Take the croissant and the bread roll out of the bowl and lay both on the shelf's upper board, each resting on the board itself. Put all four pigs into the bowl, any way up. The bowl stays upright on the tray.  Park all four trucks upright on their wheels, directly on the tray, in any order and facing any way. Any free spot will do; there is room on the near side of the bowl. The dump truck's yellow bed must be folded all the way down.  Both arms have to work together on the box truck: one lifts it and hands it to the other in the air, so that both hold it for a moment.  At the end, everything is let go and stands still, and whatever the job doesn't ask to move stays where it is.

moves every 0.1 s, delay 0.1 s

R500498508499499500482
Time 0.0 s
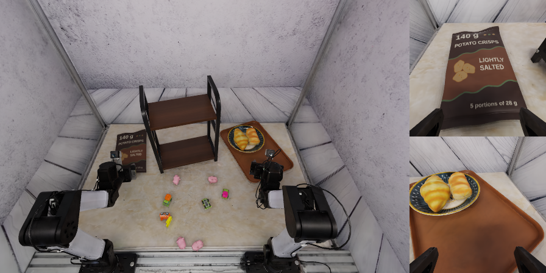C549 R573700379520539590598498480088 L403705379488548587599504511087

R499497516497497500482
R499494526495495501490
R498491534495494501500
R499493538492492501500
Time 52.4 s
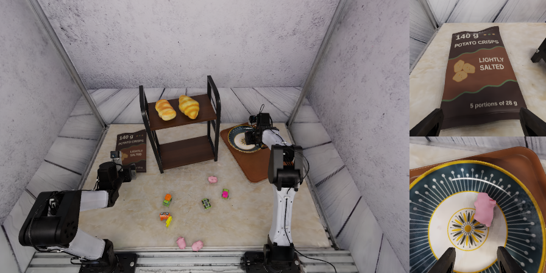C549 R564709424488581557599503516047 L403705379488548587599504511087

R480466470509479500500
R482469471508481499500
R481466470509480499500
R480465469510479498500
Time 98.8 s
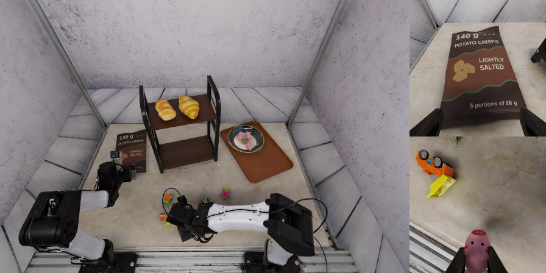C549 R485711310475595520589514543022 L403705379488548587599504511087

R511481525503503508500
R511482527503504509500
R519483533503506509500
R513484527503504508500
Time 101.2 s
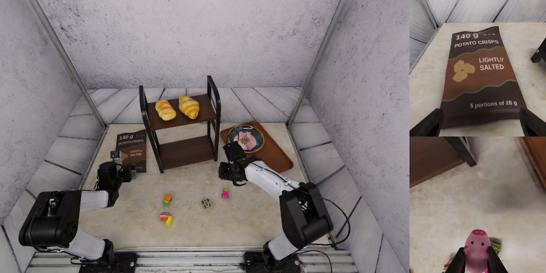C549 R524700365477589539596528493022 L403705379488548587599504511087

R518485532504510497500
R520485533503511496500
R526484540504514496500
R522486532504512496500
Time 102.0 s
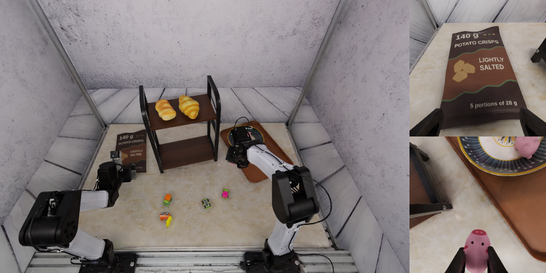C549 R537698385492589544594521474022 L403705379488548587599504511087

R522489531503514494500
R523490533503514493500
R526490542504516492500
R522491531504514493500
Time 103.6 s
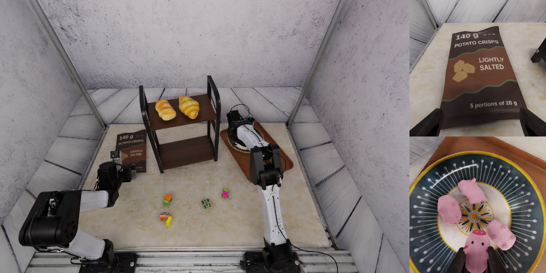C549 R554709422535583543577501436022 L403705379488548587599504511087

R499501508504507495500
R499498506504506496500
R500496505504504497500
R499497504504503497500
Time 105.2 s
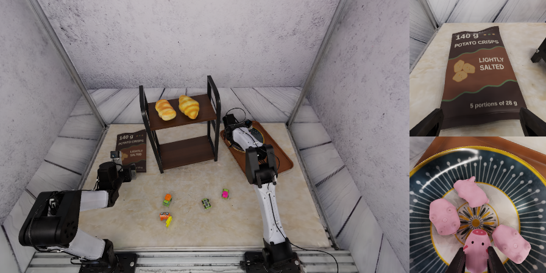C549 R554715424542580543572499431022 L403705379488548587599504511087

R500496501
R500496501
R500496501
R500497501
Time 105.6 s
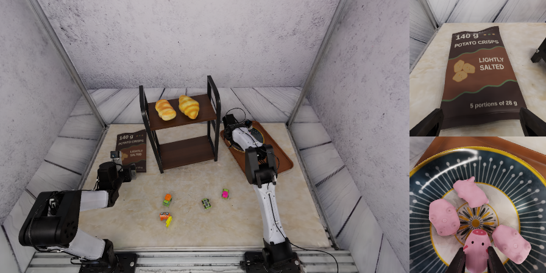C549 R554715424543579543572499430022 L403705379488548587599504511087

hold
hold
hold
hold
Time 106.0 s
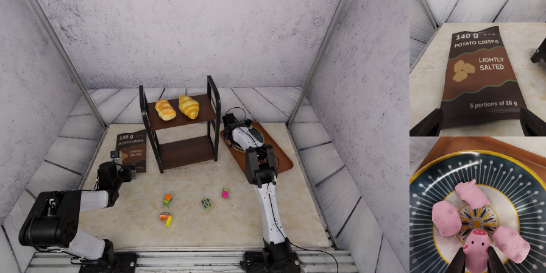C549 R554714424543579544572500430022 L403705379488548587599504511087

hold
hold
R500500500500500500528
R500499500500500500528
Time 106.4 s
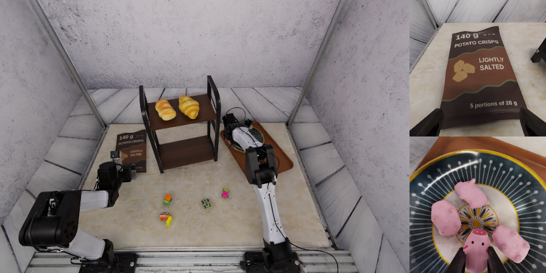C549 R554714424543579543572499430027 L403705379488548587599504511087

R498487497500499500518
R496474495
R493467488500496505500
R490460483501492510500
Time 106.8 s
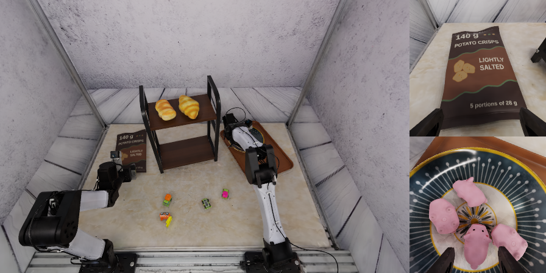C549 R554713423543580542572498430050 L403705379488548587599504511087

R487458472501488515500
R484457466501484519500
R485466476503486516500
R486473477503486516500
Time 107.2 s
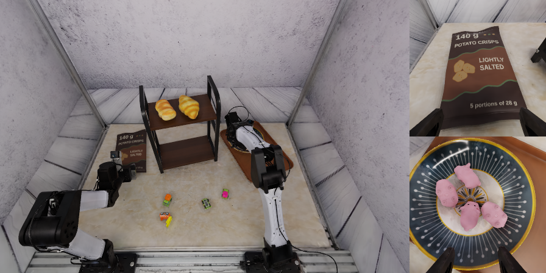C549 R551705413530585542577504437050 L403705379488548587599504511087

R486479474503485516500
R487484472501486515500
R486477470503485515500
R484473470505485515500
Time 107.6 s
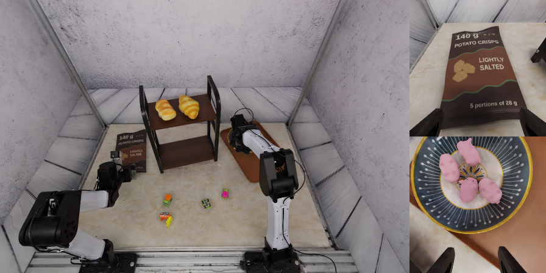C549 R549702404515589542582513445050 L403705379488548587599504511087

R483475465504484515500
R482476463503484513500
R481478463503485512500
R481481460502485511500
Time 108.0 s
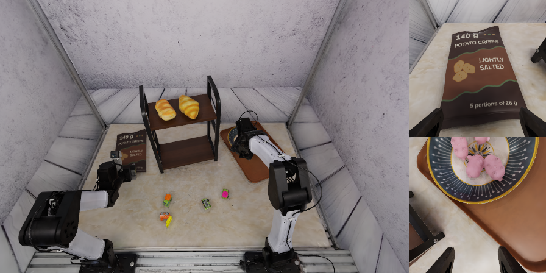C549 R545696391498590543587523456050 L403705379488548587599504511087

R485485471503488508500
R482486470503489506500
R480489466502489504500
R477490457501488504500
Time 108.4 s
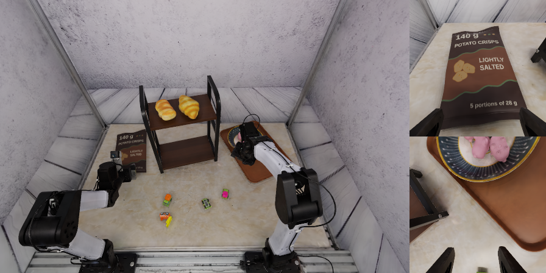C549 R542694381491590542589527462050 L403705379488548587599504511087

R481489468501490504500
R482492467500491502500
R481496464499492499500
R478501454498491497500
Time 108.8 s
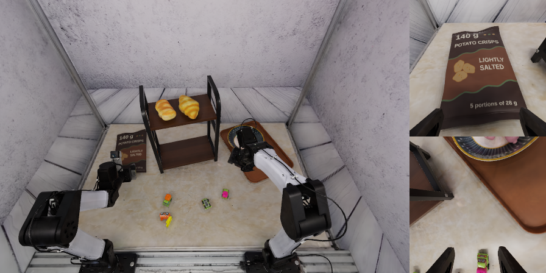C549 R537692373487590542591528469050 L403705379488548587599504511087

R484498464499494498500
R489501466499497496500
R491506465498499494500
R488511457497499492500
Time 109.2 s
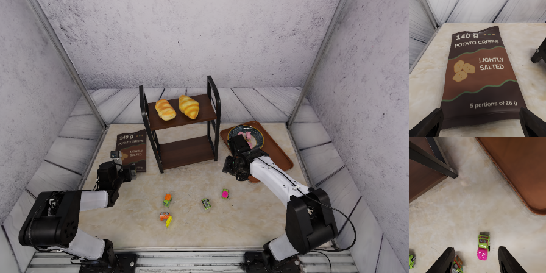C549 R530693361489592538595522476050 L403705379488548587599504511087

R491507466498500494500
R495511472498502493500
R498515477499504492500
R498520476498503491500
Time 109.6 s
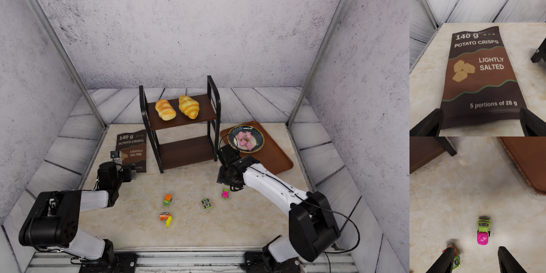C549 R525696353496593536597513477050 L403705379488548587599504511087

R497520477497502492500
R502515484498503494500
R505515490498503495500
R506515493498503496500
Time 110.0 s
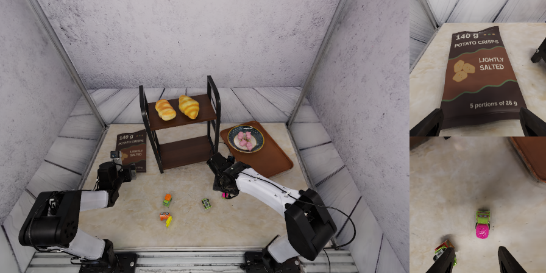C549 R523700348501594535597507477050 L403705379488548587599504511087

R505517495498502496500
R504516495498501497500
R503514496499501497500
R502512497
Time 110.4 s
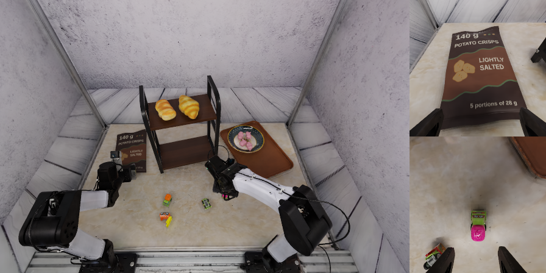C549 R524704348506594533597502475050 L403705379489548587599504511087

R501512497500501498500
R501511496
R502508496
R502506496
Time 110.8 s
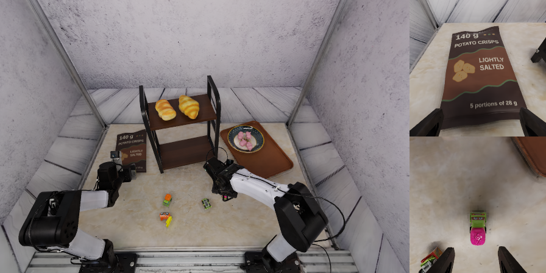C549 R524706348509594532597500475050 L403705379489548587599504511087

R502504496
R502504496
R502504496
R502504496
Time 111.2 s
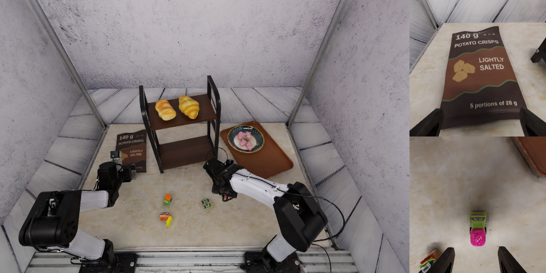C549 R524706348509594533597500475050 L403705379489548587599504511087

R502503496
R501500498
hold
R499497500
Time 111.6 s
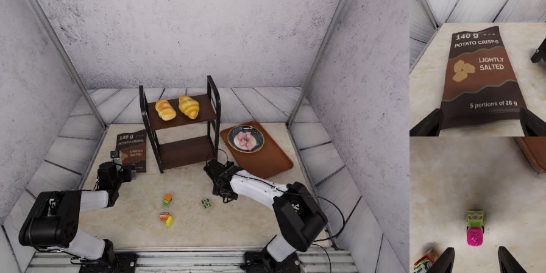C549 R525708347510594532597499474050 L403705379489548587599504511087

R499497500
R500497500
hold
hold
hold
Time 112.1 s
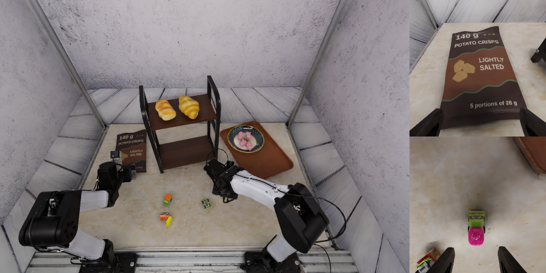C549 R524707347509594533597500474050 L403705379489548587599504511087

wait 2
R501509504499501500505
R502516509499502500505
R501516508
R502519509
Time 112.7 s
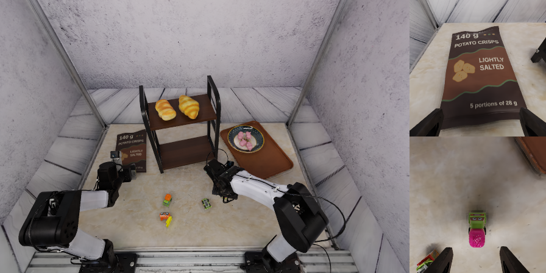C549 R524708348509594533597500474054 L403705379489548587599504511087

R501518508
R501515507
R501515506
R501514506
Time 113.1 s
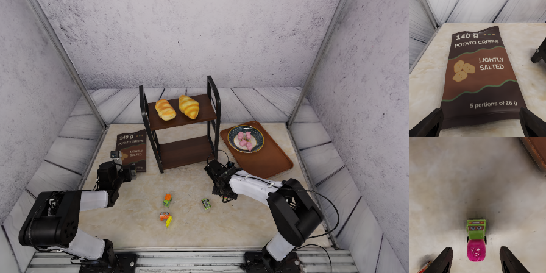C549 R525712350509594533596500472054 L403705379489548587599504511087

R500515506
R501515505
R501515505
R501515504
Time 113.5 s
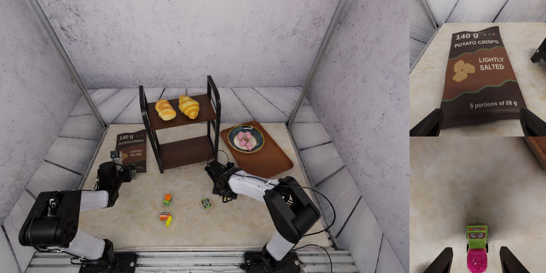C549 R525715351509594533596501472054 L403705379489548587599504511087

R501514504
R500511502
R500508502
R500507501
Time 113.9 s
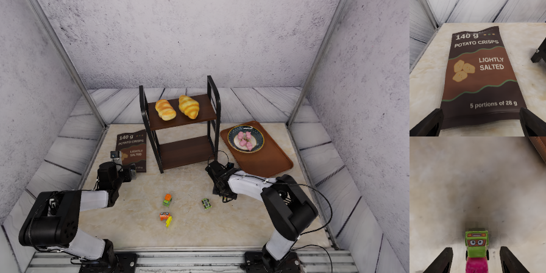C549 R525717352509594534596501472054 L403705379489548587599504511087

R501507500
R501507500
R500506499
R500504499
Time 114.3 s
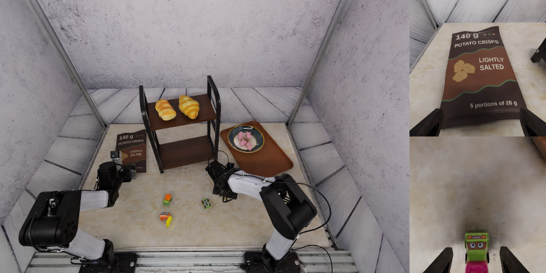C549 R525718352509594532596500472054 L403705379489548587599504511087

hold
hold
hold
hold
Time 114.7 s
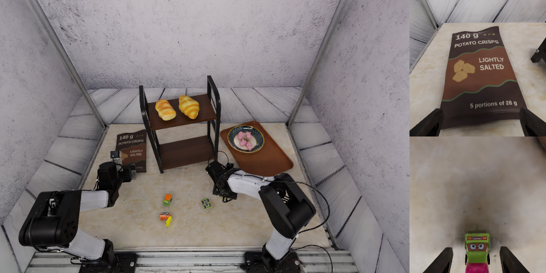C549 R525719352509594532596500473054 L403705379489548587599504511087

R500501500500501499466
R500501500500501499466
R500501501500501499480
R500501501501501500494
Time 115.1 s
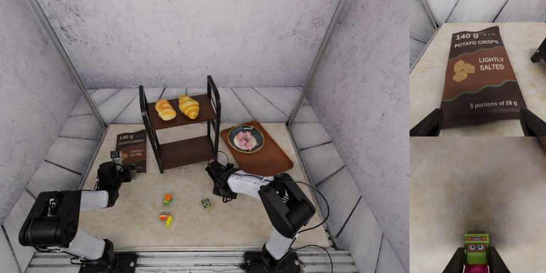C549 R525719352509594532596500473026 L403705379489548587599504511087

R500501501501501500494
R500501501501501500494
R500501501500501500504
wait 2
R500490500500500500490
R500480500
R509468507499498499490
R516456516499495499490
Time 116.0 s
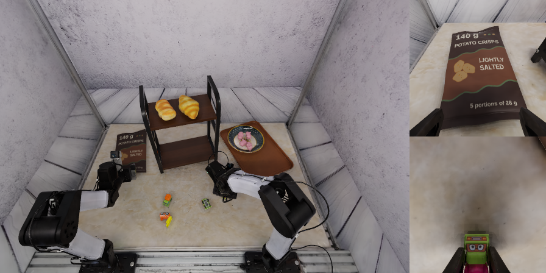C549 R526718352510595531596499473026 L403705379489548587599504511087

R524454525500493500490
R527459525499490500490
R528467522498488499490
R517476512498488499490
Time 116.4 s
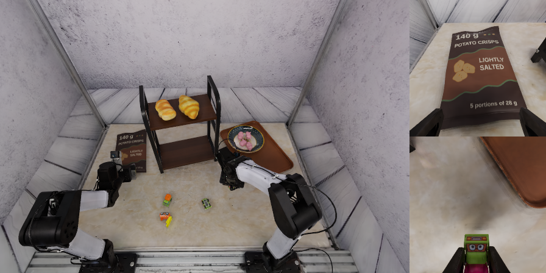C549 R534708360510595530597498474026 L403705379489548587599504511087

R517478515498487499490
R519478518498487500490
R526476526498487501490
R519481520499489500490
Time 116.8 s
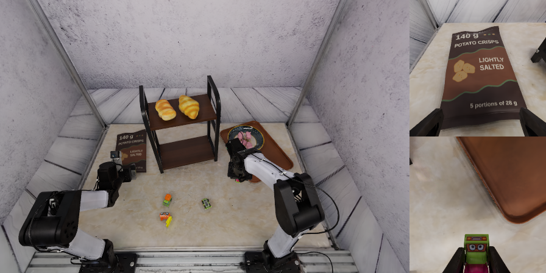C549 R542704366508595529598497481026 L403705379489548587599504511087

R517486518498487500490
R518488518498486500490
R524485526498485501490
R519486520500489501490
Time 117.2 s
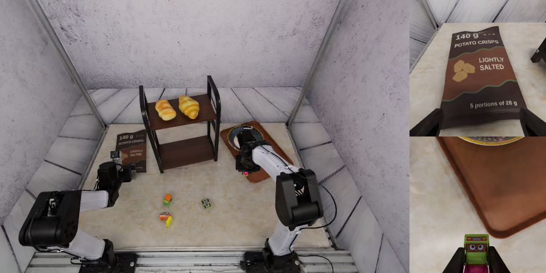C549 R550701373506596527599497489026 L403705379489548587599504511087

R518487520500487502490
R518489520499486502490
R524489528500485502490
R519490521501488501490
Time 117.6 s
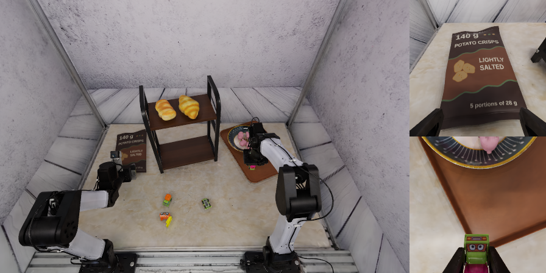C549 R559700380503596527600497497026 L403705379489548587599504511087

R518491519501487501490
R517492521500485502490
R522491529501484503490
R519492521501488502490
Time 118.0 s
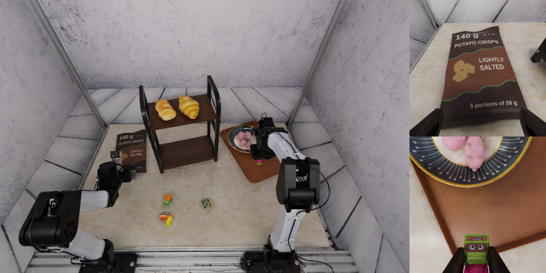C549 R567700388501596527600498506026 L403705379489548587599504511087

R518495518501488502490
R516497519501486502490
R521499528502485503490
R517498520502489503490
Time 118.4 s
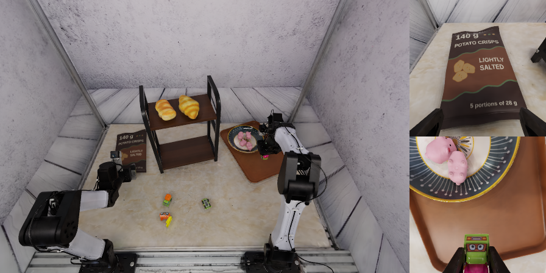C549 R576701395498596527599498515026 L403705379489548587599504511087

R518500518502489502490
R516501519502487502490
R521503528504486503490
R516502520503489503490
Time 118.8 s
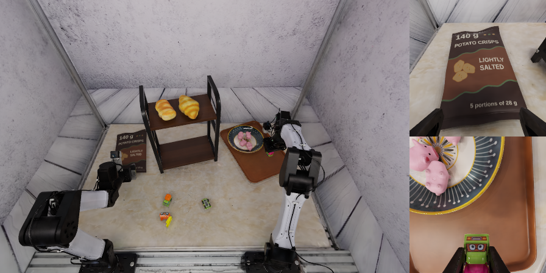C549 R584704402495596528597498522026 L403705379489548587599504511087

R514507515502489503490
R509507513502489502490
R509507518503488502490
R508507514503490502490
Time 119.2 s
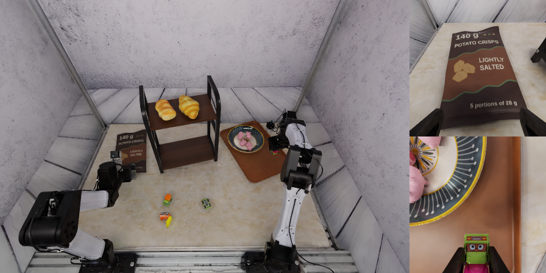C549 R591709408493596529596499529026 L403705379489548587599504511087

R504507509503492503490
R499505505503494503490
R496504506503495502490
R495504505503496502490
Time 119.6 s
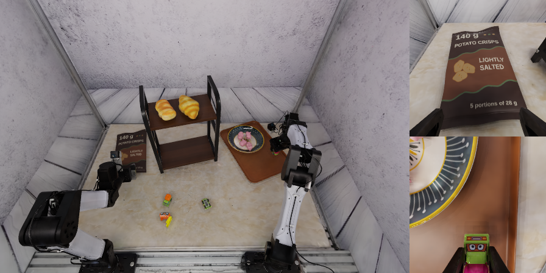C549 R594713410491595529594498534026 L403705379489548587599504511087

R495507503502496503490
R494509502501497503490
R495509502501497503490
R495509502501497503490
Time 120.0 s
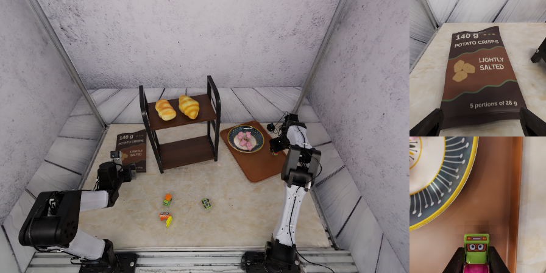C549 R594715410491595530594498535026 L403705379489548587599504511087

R495509502501497503490
R495507502501497503490
R495504502501498503490
R495501501501498503490
